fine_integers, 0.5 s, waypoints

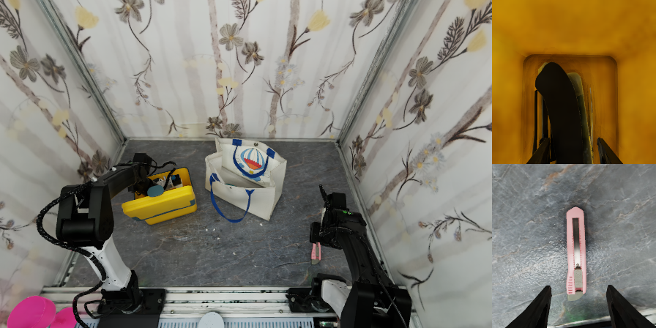R 181 -336 75, 15 -4 -99, -24 -97 1, 58. L 357 264 52, 11 -31 -94, -94 -34 0, 50. Camera -125 -43 891, 63 -2 -78, -1 -100 2
18078,-33572,7511,30847,-3729,2454,5827,35694,26392,5206,23907,-16753,4062,5013

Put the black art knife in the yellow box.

19859,-33861,6145,30807,-3873,3166,5744,35794,26667,6990,24199,-16278,3828,5064
